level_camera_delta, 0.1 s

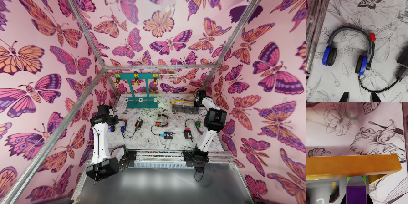R 479 782 571, 25 90 35, 97 -21 -15, 17. L -337 655 329, -10 91 41, 97 0 25, 23. Camera 872, -2 78 63, 100 2 0

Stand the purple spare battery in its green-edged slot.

R505499498504499511485 L500500500500500500501
